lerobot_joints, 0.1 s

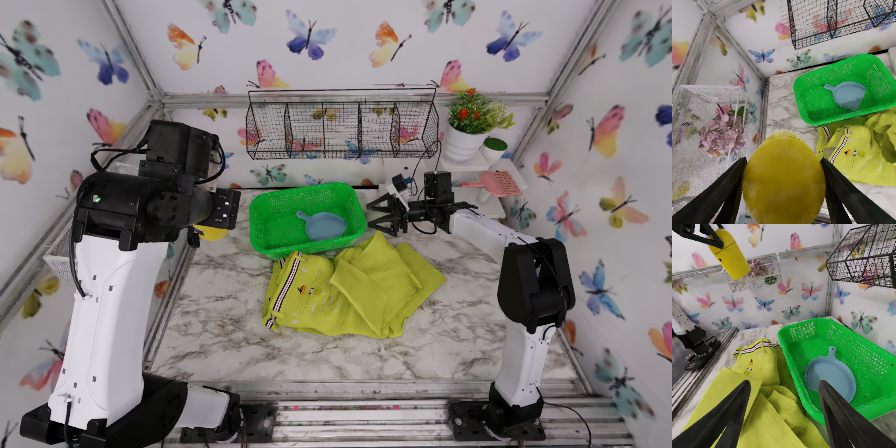R joints 13 119 92 -9 -73 -27, 445 -43 227, 3 99 -16, 99 -6 -15, 69. L joints -12 86 123 -86 -21 2, 311 298 417, 68 23 -69, 1 -95 -30, 76. Camera -51 60 798, 63 0 -77, -1 -100 0
{"right_j1.pos": 12.8, "right_j2.pos": 119.4, "right_j3.pos": 91.9, "right_j4.pos": -9.1, "right_j5.pos": -72.6, "right_j6.pos": -26.6, "right_grip.pos": 72, "left_j1.pos": -11.7, "left_j2.pos": 85.9, "left_j3.pos": 123.3, "left_j4.pos": -86.0, "left_j5.pos": -20.8, "left_j6.pos": 1.7, "left_grip.pos": 79}

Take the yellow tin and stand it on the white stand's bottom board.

{"right_j1.pos": 14.5, "right_j2.pos": 116.8, "right_j3.pos": 83.6, "right_j4.pos": 7.1, "right_j5.pos": -75.5, "right_j6.pos": -20.5, "right_grip.pos": 87, "left_j1.pos": -13.1, "left_j2.pos": 84.8, "left_j3.pos": 120.3, "left_j4.pos": -80.7, "left_j5.pos": -16.6, "left_j6.pos": 6.0, "left_grip.pos": 37}
